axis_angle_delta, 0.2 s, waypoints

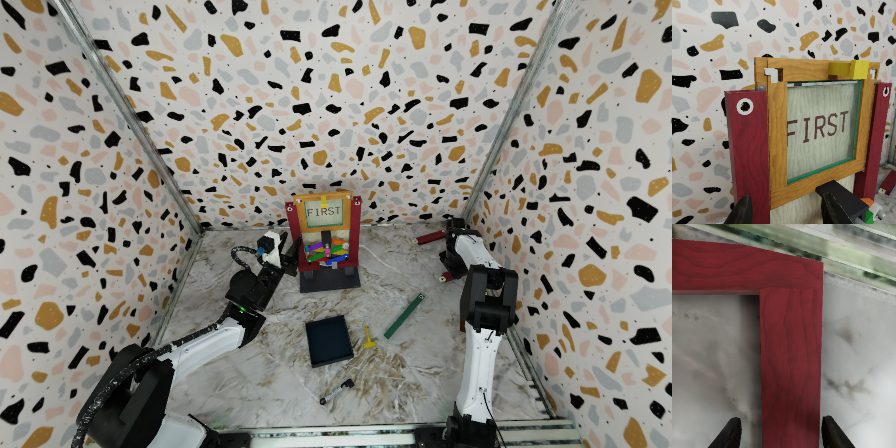R 487 -457 21, 11 -30 -95, -95 -31 -1, 47. L 426 96 312, 88 -42 21, -43 -90 2, 40. Camera -43 -27 865, 68 0 -73, -2 -100 -2

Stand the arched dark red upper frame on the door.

right position: -0.4 -0.2 -0.6; rotation: 0.54 0.84 0.00 1.0; gripper: 1.8
left position: 0.0 0.0 0.0
